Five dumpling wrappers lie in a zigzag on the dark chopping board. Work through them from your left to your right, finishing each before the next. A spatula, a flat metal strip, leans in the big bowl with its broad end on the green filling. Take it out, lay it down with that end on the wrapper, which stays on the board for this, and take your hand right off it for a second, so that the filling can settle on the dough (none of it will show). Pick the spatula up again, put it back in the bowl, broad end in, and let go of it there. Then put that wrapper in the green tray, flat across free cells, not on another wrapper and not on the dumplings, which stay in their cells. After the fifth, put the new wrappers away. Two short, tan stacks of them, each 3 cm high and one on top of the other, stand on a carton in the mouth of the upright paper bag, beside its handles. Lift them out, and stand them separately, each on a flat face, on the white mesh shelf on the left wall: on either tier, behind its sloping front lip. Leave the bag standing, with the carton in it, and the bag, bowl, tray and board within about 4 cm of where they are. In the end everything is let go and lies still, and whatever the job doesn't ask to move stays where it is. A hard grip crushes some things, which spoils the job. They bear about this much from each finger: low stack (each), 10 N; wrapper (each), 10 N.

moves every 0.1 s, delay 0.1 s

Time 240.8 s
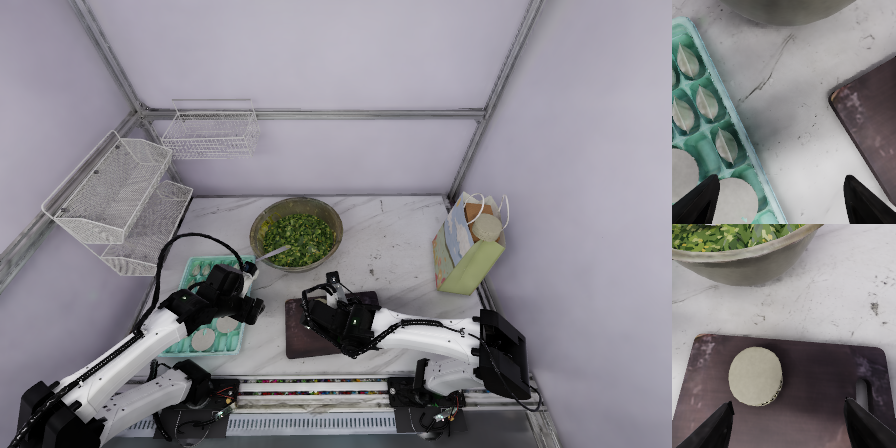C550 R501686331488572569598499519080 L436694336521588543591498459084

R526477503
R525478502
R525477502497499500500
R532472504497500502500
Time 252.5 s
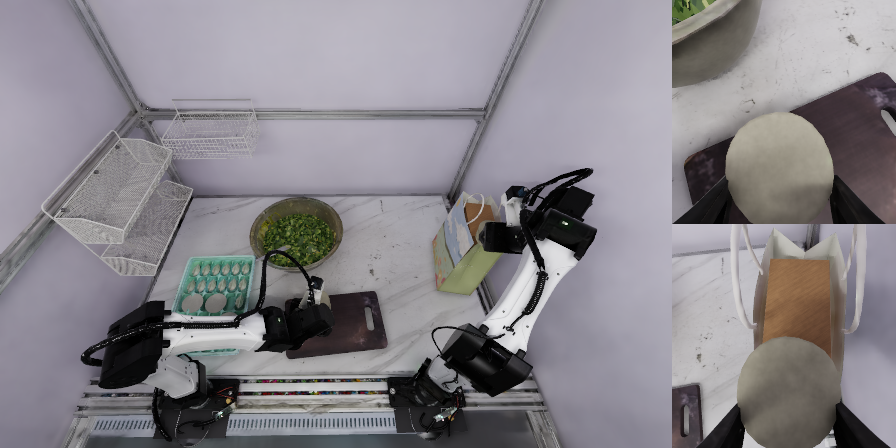C550 R593639353502577564600501495061 L484694335524571567595498468064

R460497479 L467467509500492503500
R461504481498500500500 L464471509499492505500
R460509482497500501500 L462472509499492505500
R472508486497501500500 L469479506499494504500
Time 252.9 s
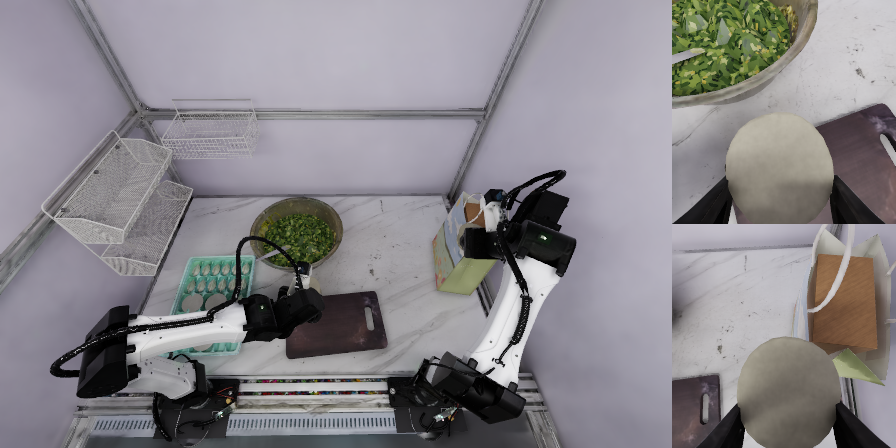C550 R579638348499576564600501501061 L476682339519569570597497476064

R475509487498502499500 L469480507499494504500
R474512489498503499500 L467480509499494504500
R468516489499502499500 L463476512499493504500
R478510493501503498500 L470480508499495503500
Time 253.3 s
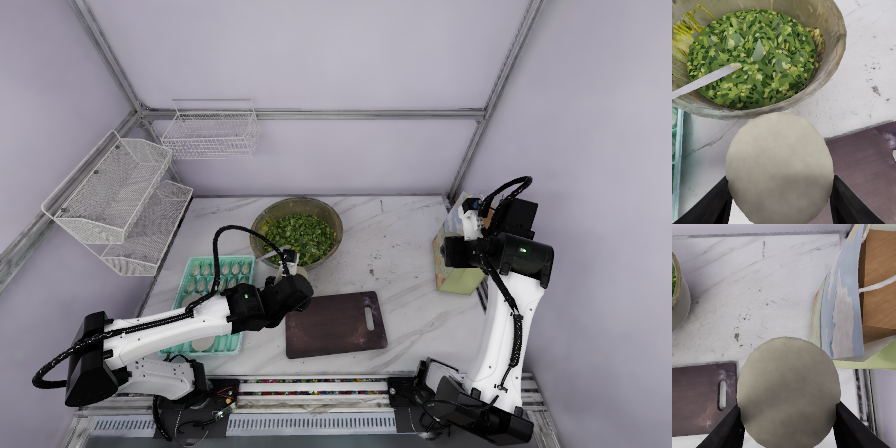C550 R567643344494579561600502506061 L468674343513568572599498484064

R482509496503504497500 L470481508499496504500
R482512499503505497500 L468484510499496504500
R475517499503503497500 L463482514499495504500
R483511501504505498500 L471485509499497503500
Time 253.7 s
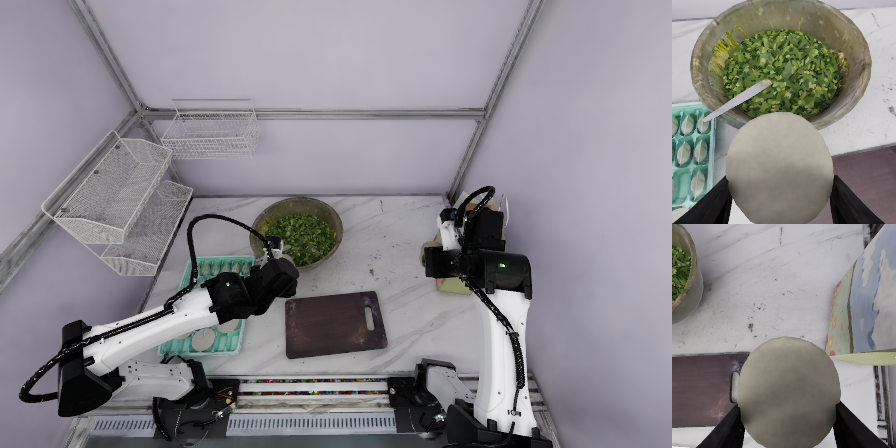C550 R557649341492580559599502510061 L458666348506567574600499492064

R485509502505506498500 L474485509498499502500
R483510504506506498500 L473486510497499502500
R476515502506505498500 L468485514497497502500
R483510503506505498500 L477488509
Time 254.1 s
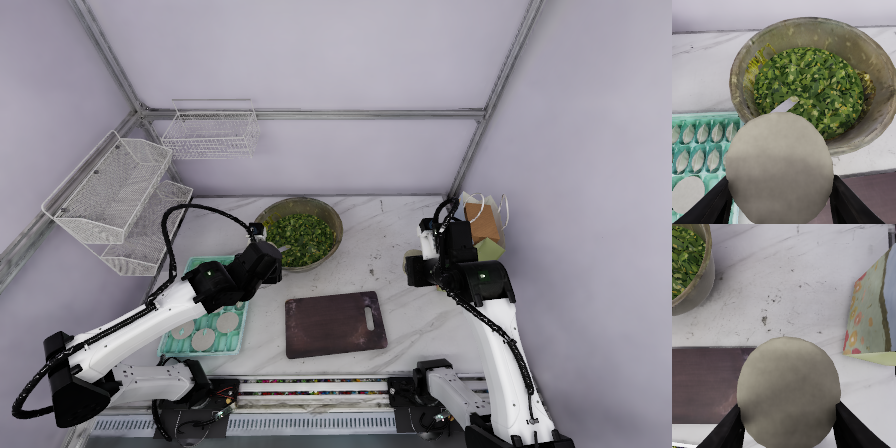C550 R547655339490581558599502515061 L448660354499566575600501500064

R486508505507507498500 L479487508497501500500
R484507506507507499500 L477487509497501500500
R476512504507506499500 L471484513498499499500
R482508505507506499500 L480487509
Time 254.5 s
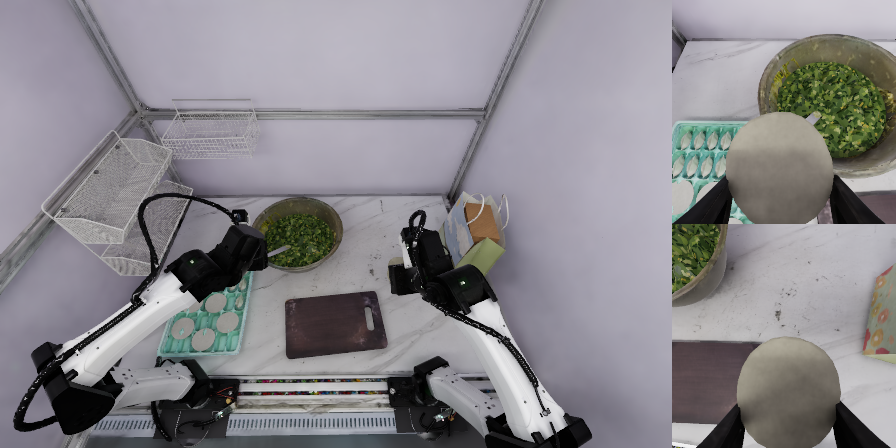C550 R538660337489581557598501517061 L438654359494565576600502507064

R483509506507507499500 L482486509498501499500
R481510507507507499500 L481485511498501499500
R475515506507506499500 L475482516498499499500
R481511507506506500500 L483490513
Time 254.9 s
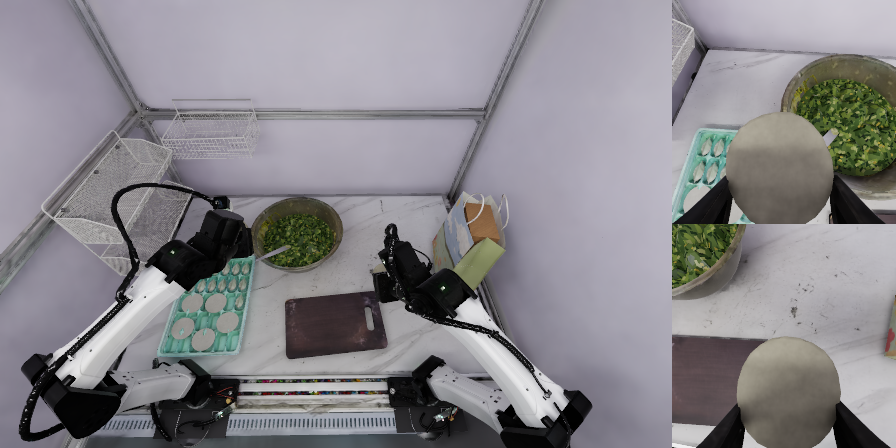C550 R529666336488581557598500520061 L428647364489563577599501513064

R481510508507506500500 L485493513497502499500
R479510508508506500500 L483493514496502499500
R472515505508504500500 L477487518497500498500
R479511506507505500500 L484489515
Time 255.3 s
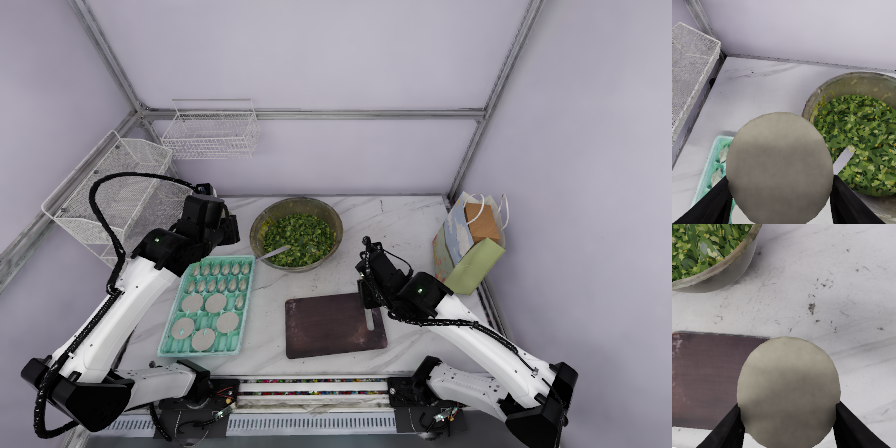C550 R520672334487582556598500522061 L419642369484563576598502519064

R479510507508505500500 L486490515498502498500
R476509508508505501500 L484491515498501498500
R470514505508503500500 L478486520499500498500
R478511506507504500500 L485490516
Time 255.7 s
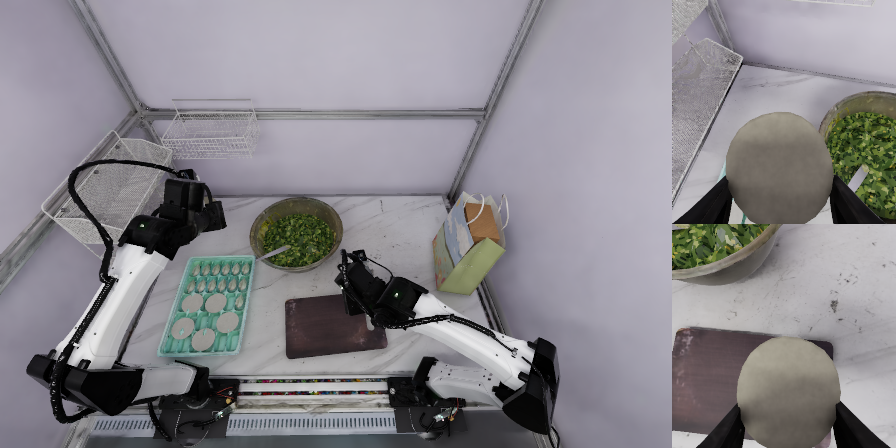C550 R511678333486582556597500524061 L410637374479563575597502525064

R479511506508504500500 L485489516499501497500
R477511507508504501500 L484489517499501497500
R471515505508503500500 L477485521499500497500
R478512505508503500500 L484490517
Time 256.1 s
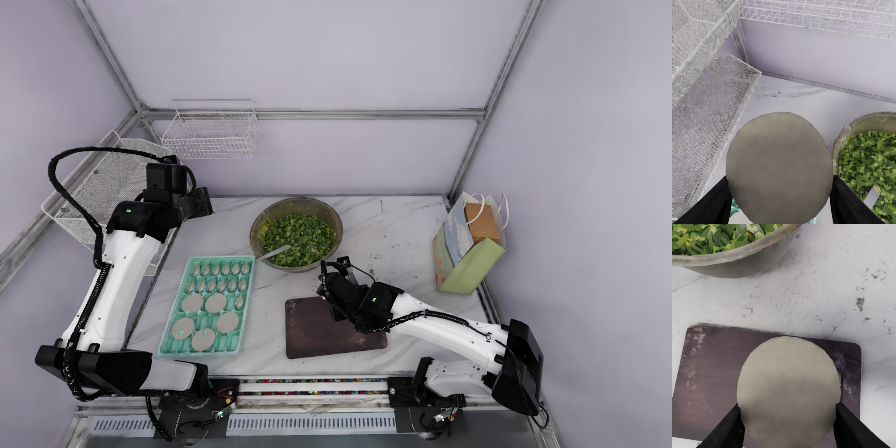C550 R502684332485582556597500526061 L401631380475561575595502531064

R481514506508503501500 L485490517499501497500
R482516507508504501500 L484490518499501497500
R479523506508503500500 L477486522500500497500
R483519506508503500500 L483491517
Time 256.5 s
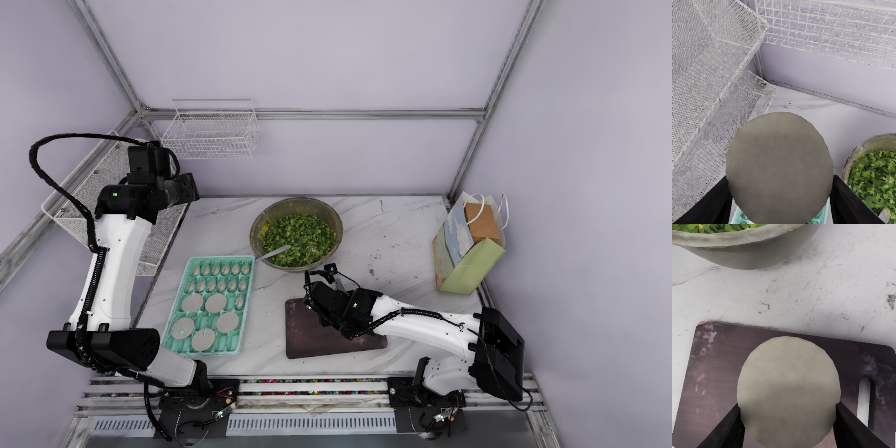C550 R495692332485582555596500527061 L392625386471560574593501536064

R488517506508503501500 L483495517499501497500
R492514508509504502500 L481496517499501497500
R491519508509504501500 L473493522500499497500
R495516507508504500500 L479498518499500497500
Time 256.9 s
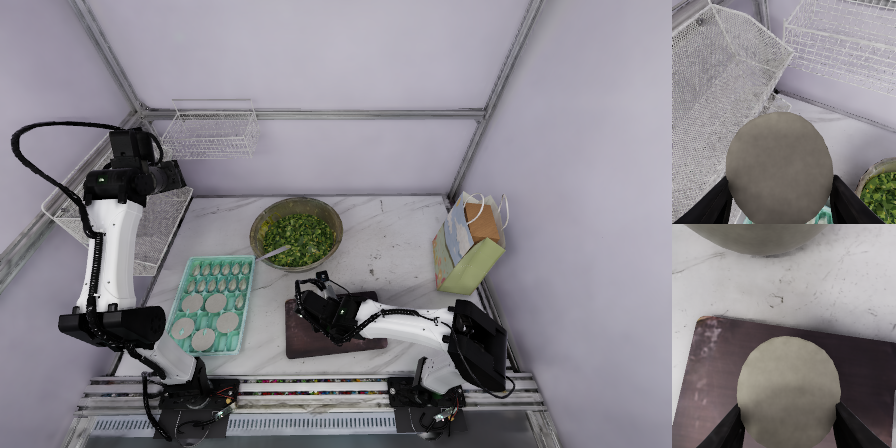C550 R490699331484582556596500528061 L383620391466559573591501542064

R496513507508504500500 L479502517500503498500
R498509508508504501500 L478505517500505498500
R498511508508504500500 L470503520502506498500
R501509507507504499500 L478501520503506498500
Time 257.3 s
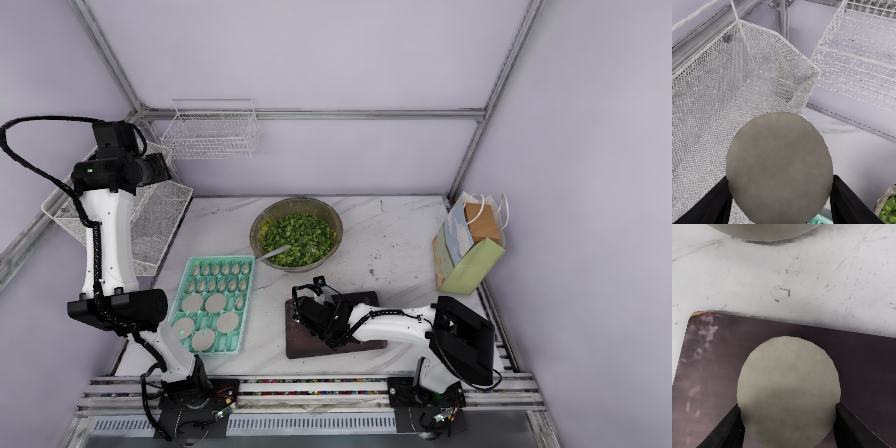C550 R488705331483581556596501527061 L372620394463559572589501545064

R502507506507504499500 L480504521503507499500
R502504506508504499500 L483503521505508499500
R503504506508504499500 L481500523506508499500
R504504506507503499500 L485498520507507499500
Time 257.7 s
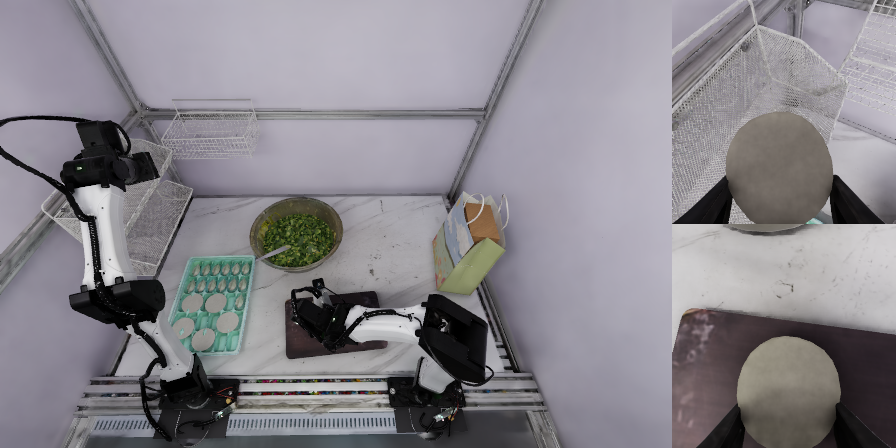C550 R487708332483581556596501527061 L363622397463559571589501545064

R505501506507503498500 L489497520507507500500
R505499506507504498500 L493497519507508500500
R506499506507504498500 L492498519506507500500
R506499506507503498500 L491502518505507499500
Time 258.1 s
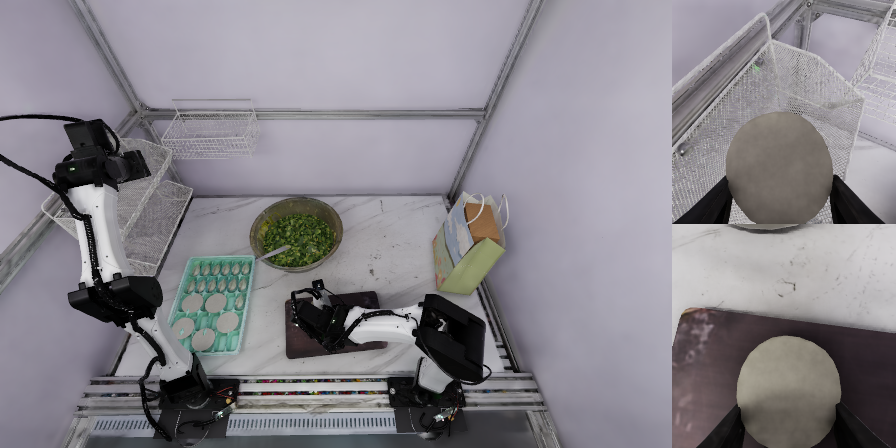C550 R487709332483581557596502527061 L358621399462556574589501545064

R506499506506503498500 L493504518504507499500
R506498505506503497500 L498499515505507499500
R505498505505503498500 L500495514505506499500
R504498503503502498500 L499495514506506499500
